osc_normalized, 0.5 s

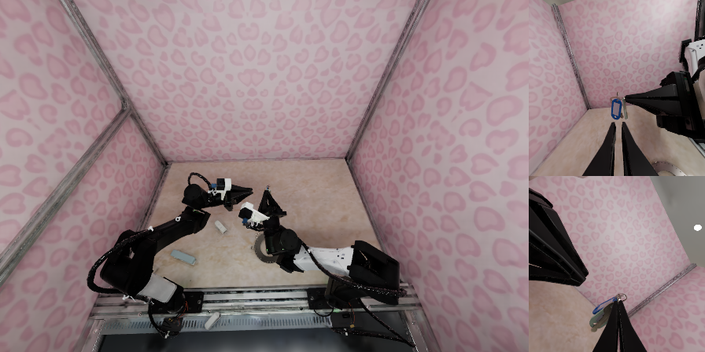R 281 -55 321, 96 11 27, -15 -60 79, 1. L 303 10 309, 10 -98 15, -97 -13 -18, 9. Camera -101 -45 888, 63 0 -77, -2 -100 -1

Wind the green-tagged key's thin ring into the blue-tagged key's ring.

[0.003, -0.014, 0.000, 0.530, 0.099, 0.142, 1.00, 0.008, 0.002, -0.002, 0.002, 0.010, 0.006, 0.81]
